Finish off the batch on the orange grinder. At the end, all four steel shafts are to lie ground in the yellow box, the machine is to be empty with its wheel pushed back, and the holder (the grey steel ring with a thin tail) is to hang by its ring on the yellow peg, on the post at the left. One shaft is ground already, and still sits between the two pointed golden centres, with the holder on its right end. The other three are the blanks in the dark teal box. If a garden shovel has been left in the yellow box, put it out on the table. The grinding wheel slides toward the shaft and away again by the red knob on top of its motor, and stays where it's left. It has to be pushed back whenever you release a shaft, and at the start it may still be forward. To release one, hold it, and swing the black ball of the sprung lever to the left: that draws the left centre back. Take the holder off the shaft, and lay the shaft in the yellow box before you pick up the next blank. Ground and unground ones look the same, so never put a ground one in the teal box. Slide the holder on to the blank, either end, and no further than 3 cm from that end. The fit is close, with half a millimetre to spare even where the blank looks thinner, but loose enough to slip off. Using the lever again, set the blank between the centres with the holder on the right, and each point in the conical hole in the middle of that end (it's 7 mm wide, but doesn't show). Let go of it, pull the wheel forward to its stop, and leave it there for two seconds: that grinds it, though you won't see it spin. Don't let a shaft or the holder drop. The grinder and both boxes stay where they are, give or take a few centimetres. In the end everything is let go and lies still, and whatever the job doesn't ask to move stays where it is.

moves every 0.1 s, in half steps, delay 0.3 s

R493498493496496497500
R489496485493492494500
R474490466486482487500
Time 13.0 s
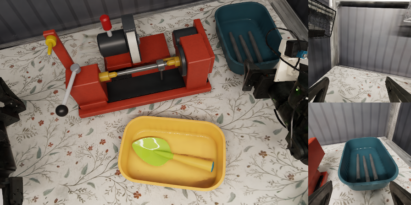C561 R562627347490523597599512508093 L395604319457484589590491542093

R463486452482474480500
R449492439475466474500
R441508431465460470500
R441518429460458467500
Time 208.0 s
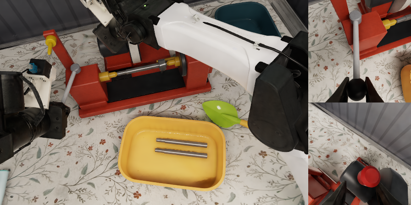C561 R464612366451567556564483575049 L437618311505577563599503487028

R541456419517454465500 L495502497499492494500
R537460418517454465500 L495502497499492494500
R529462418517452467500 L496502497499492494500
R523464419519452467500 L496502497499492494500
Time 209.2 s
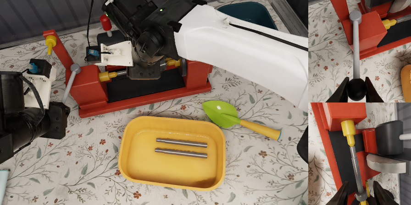C561 R480618343471586542497455589042 L437618311505577563599503487028

R479534512505484495494 L495502497499492494500
R479522514506488501495 L496502497499492494500
R479514514505490503500 L497502495499492494500
R479510514505492505500 L496502497499492494500
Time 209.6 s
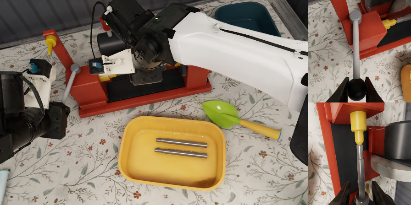C561 R480625343474587541488455588033 L437618311505577563599503487028

R479510514505492505500 L496502497499492494500
R481512512504492503500 L496502497499492494500
R483514515504492503500 L496502497499492494500
R485510513504492503500 L496502497499492494500
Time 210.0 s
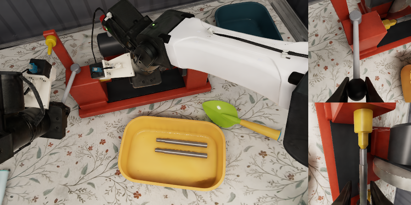C561 R479627344473587542487454588032 L437618311505577563599503487028

R485504511503494505500 L496502497499492494500
R486498509503494505500 L496502497499492494500
R486496507503494505500 L495502497499492494500
R487496505501494504500 L496502497499492494500
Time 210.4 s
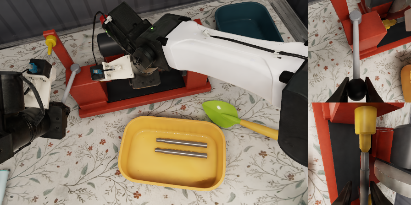C561 R479629345473587542486453587032 L437618311505577563599503487028

R487498505501494504500 L496502497499492494500
R489498506502494502500 L496502497499492494500
R491496504 L495502497499492494500
R489492502 L496502497499492494500
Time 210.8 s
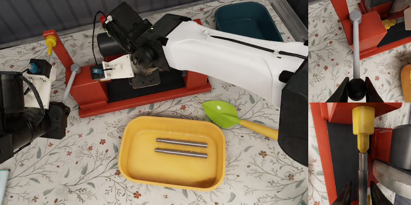C561 R478629346473586542486453587032 L437618311505577563599503487028

R492490500 L496502497499492494500
R494490501 L496502497499492494500
R496492501 L496502497499492494500
R498492502 L496502497499492494500
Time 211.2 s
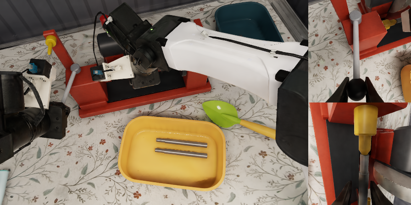C561 R477630346472586542484453587032 L437618311505577563599503487028

R498494502 L496502497499492494500
L495502497499492494500
L496502497499492494500
R502502498 L496502497499492494500
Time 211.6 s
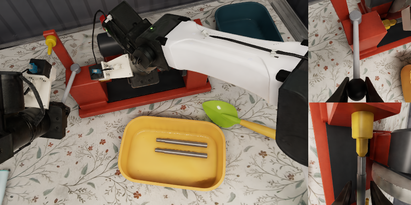C561 R477629347471586542484452586032 L437618311505577563599503487028

R502502498 L496502497499492494500
R502502498 L496502497499492494500
R502502498 L496502497499492494500
L496502497499492494500
L496502497499492494500
L495502497499492494500
L495502497499492494500
R502502498500500500468 L496502497499492494500
R502502498500500500468 L496502497499492494500
R502502500500500500488 L496502497499492494500
R500500502502502500489 L496502497499492494500
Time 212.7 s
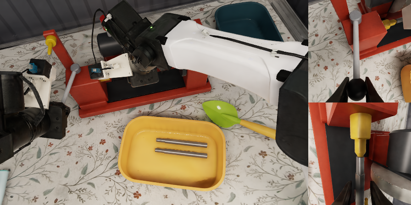C561 R477629346471586542484453587012 L437618311505577563599503487028

R502500502502502500489 L499502496499492494500
L499502496499492494500
L496502497499492494500
L496502497499492494500
L496502497499492494500
L499502496499492494500
L499502496499492494500
L498502498499492494500
L496502497499492494500
L496502497499492494500
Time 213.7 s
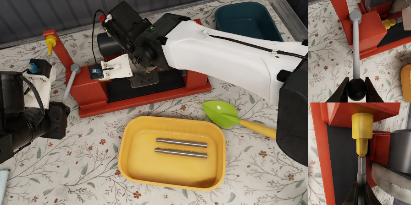C561 R477629346471586542484452587012 L437618311505577563599503487028

L496502497499492494500
L499502496499492494500
L498502498499492494500
L499502496499492494500
L490502498499498494500
L486502499499502494500
L475502503499516496500
L464502505499528496500
L457502512499538496500
L456502516499544496500
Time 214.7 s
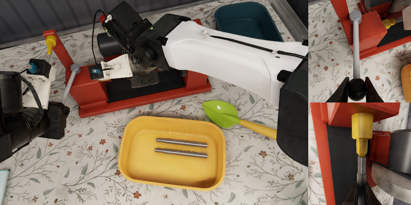C561 R477629346471586542484452586012 L436618312508577563599503484028

L455502519497548495500
L454500523498548498500
L458500526498548498500
L459500530500548498500
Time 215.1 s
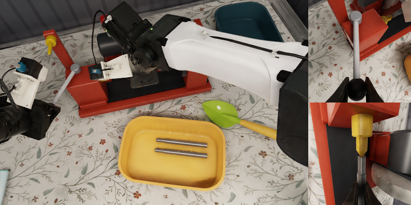C561 R477629346470586542485452586012 L429618314525577558591501459028

R498500500 L468500528502540500500
R496498497 L474500525502532500500
R493498496 L486500518504520501500
R487498495 L491502513504512503500
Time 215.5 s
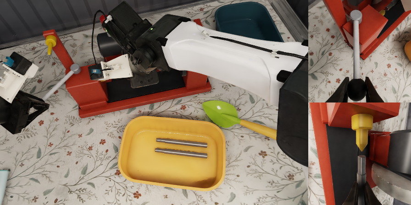C561 R477629346470586542485452586012 L423618317539577549579498439028

R483498494 L494502509504506503500
R481496494 L494502509
R484498497 L494502509
R486496497 L496502509
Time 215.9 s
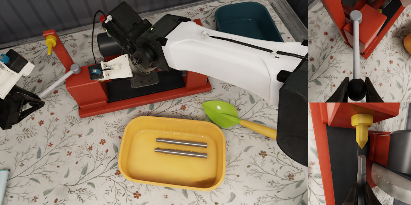C561 R477629346471586542485452587012 L422618318542577548576498435028

R487494495 L494502509
R487494495 L494502509
R487490493 L494502509
R489486492 L494502509
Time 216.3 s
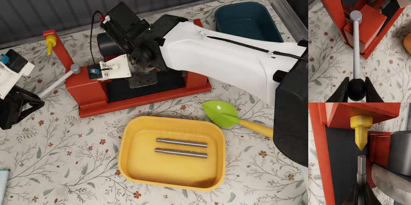C561 R476630346471586542485452587012 L422618318542577548576498435028

R491470482 L494502509
R493456476 L494502509
R497432465 L494502509
R499406457504498501490 L494502509
R501392453504504503490 L494502509
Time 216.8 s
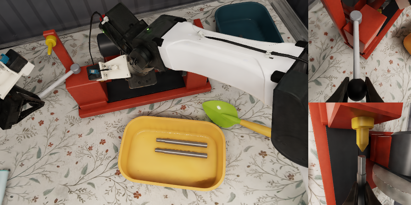C561 R476630345473587540485455588012 L422618318542577548576498435028

R504378450503510505490 L494502509
R512388449497524505490 L492502509
R521410447491534506490 L492502509
R532436445485542505490 L494502509
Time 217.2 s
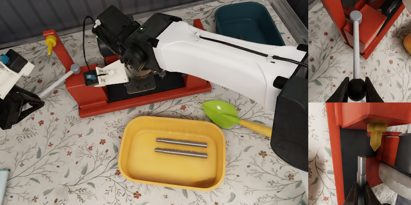C561 R476626339477590538484458589012 L422618318542577548576498435028

R539454441481548504490 L494502509
R537454440480550506490 L499502506502496502500
R532450441482550509490 L502502502502492502500
R530448443482552511490 L512502492502476502500
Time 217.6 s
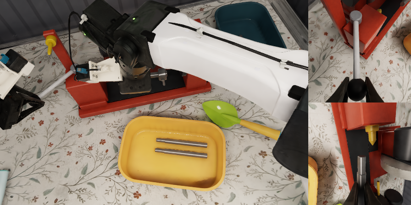C561 R480621331485593533503467594012 L422618318542577548576498435028

R530450441481552512490 L522502484502462502500
R531450439480552516490 L531502480499452504500
R527452436478550518490 L535502481499448504500
R528454432478550520490 L537502481499446504500
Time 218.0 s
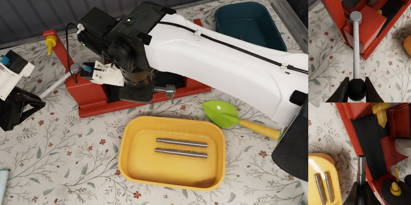C561 R484621325493596526528477593012 L424618316537576553583499444028

R529462428476548520490 L536502483499444504500
R529470428476548520490 L536502485497444504500
R525470429477548522490 L537502487497444504500
R516468444479550524490 L533500490499448504509
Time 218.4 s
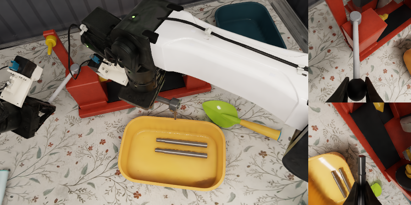C561 R488620319492598520549486586012 L430618313524576560593499464028

R505464456480550527490 L526500493500452502500
R491462472482550529490 L511500494502464502514
R489464482481550531490 L497500493500470498513
R489466485483548531490 L496490489501480496520
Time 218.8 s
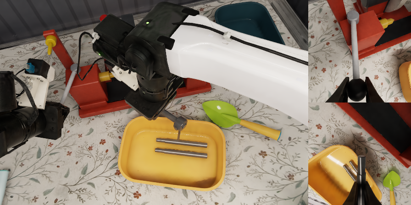C561 R492620312489599512572500570012 L439619312506577563599502488031

R490464488485550534490 L492474488502486498513
R489462492487550534490 L495454474502492498509
R485458493488550536490 L499436457505496497500
R482458496490550539490 L512424449513502495500
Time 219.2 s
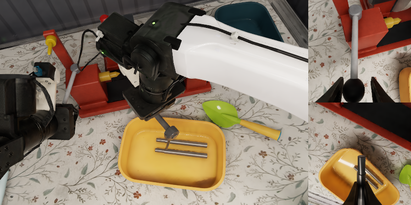C561 R491620311482598509586512550012 L439621310501578562600502496053

R482458498492550539490 L523420449522508492500
R482458500494550540490 L541446451529516490500
R479454502497550542490 L550472453531522488500
R477454503499550543490 L561478463538526485500
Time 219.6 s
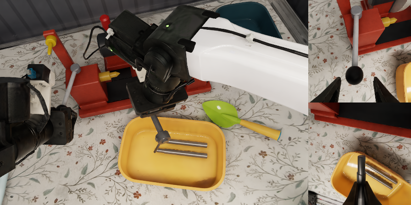C561 R490620310473596510593524526012 L441613304504574567600501493055

R476452505501550543490 L566466475546530483500
R472450507505550544490 L571452482553532482500
R472450509507550544490 L573446484555534481500
R473448511510550543490 L573442484555534481496
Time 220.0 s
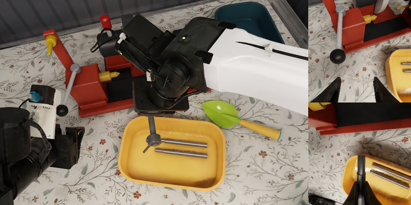C561 R489620310465592516594535505012 L448616297513567573598499483055

R471446510512544539490 L568442487551530480500
R471446510513536535490 L555440491544524483500
R475446511516532534490 L548440494540522484500
R479448512514528529490 L540440494538518485500
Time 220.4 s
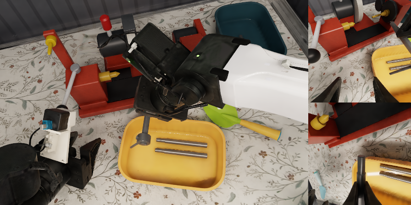C561 R488621310459587526587546482012 L457617292530551581594498467051

R482448511515524528490 L537446491533518486500
R480446508515520526490 L532450492529516488500
R482446507515518526490 L528450491527514487500
R485448505514512523490 L524452495523512488500
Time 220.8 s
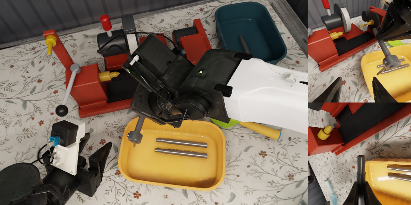C561 R487620311457583534580553472012 L463616291538539583591499459051

R484446507515518526490 L522456492522512490500
R484446509517524528490 L522456492522512490500
R482446507519526528490 L524462491520512492500
R482446507519524526490 L520462492516510491500
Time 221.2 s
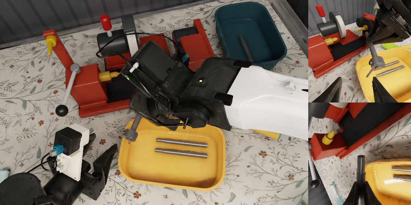C561 R486620312457581540575557467012 L465614290543532584589499455051

R483442511517522526490 L515464495514508493500
R487442512516516524490 L509468496509506494500
R490444510514512521490 L509472496509506496500
R491448506513506517490 L509474496507506495500
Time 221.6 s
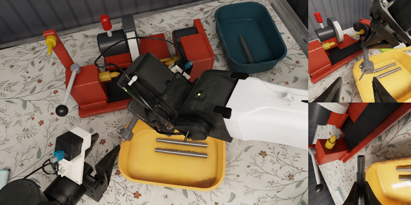C561 R485620312458577547569561461012 L467613289546527585588500452051

R491448502513504517490 L507474495507504495500
R489448502513502517490 L507474497507504495500
R490448500511500517490 L505478497507502495500
R489452502509500514490 L504484499
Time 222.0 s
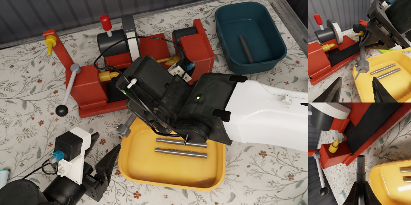C561 R485620313458575551565564459012 L467612289547526584587500451051

R491468502506500509490 L502490500
R493488503 L500496502
R496498501
hold
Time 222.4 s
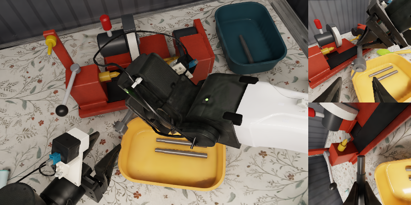C561 R484614313453570554561570462012 L468610289548523584587500450051

hold
hold
hold
L504500509
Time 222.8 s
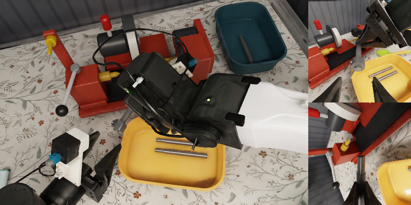C561 R484614313453570554561570462012 L468610289548523584587500450051

L509502516
L515502526
L517496528
L519486528
L515482526
L514486521
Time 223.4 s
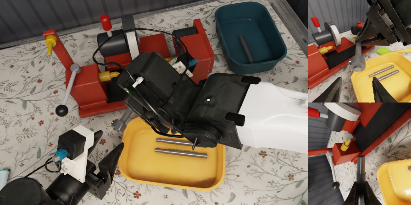C561 R483613313453570554560570462012 L470613291548526584587500450051

R500504500 L512488521
R500504500 L512490521
R500504500 L514490521
R500504500 L511490515
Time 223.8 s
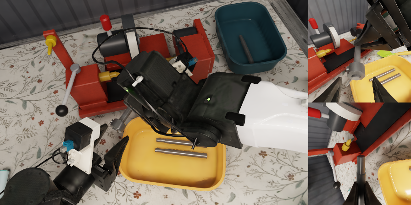C561 R483613313453569554560570462012 L472612294549524584587500450051

R500506500 L506492509
R500506500 L503492507
R500506498 L503494507
R502502498 L503496507
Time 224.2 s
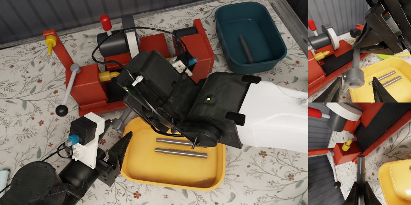C561 R483613313453570554560570462012 L473612296549523584586500449051

R502502498 L503496507
L501498504
hold
hold
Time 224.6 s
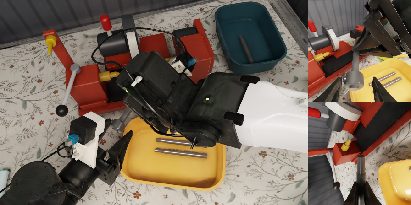C561 R483613313453570554561570462012 L473611296549523584586500450051

L500500500498500500464
L500500500498500500464
L500500500498500500481
L502500498498502500487
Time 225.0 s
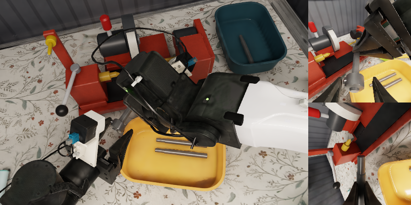C561 R483613313453570554561570462012 L473611297548523585587501451032

L502500498498502500487
L502500498500502500487
hold
hold
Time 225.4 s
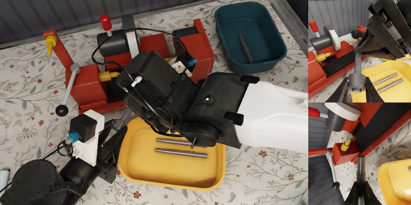C561 R483613313453570554561570462012 L473611297547523585587501451028

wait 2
L499500494
L498500489
L491500482
L485502474
L482502468
L482502468
L487504475
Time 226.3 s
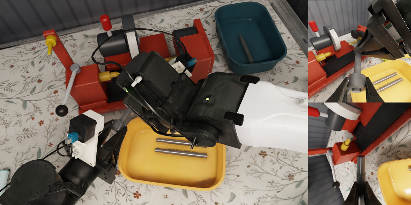C561 R483613313453570553561570462012 L472611296548524585587500451028

R504500503 L490504480
R504500503 L489504482
R504500503 L488504479
R504500503 L489504482
